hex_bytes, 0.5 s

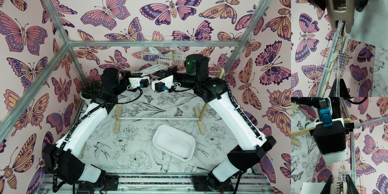R 47 404 462, -83 28 48, -8 -92 40, 19. L -25 445 530, 66 9 75, 24 92 -32, 1. Camera 865, 0 76 65, 100 0 0

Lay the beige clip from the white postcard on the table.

8167F97FB800800800D84800800800800800800FFF
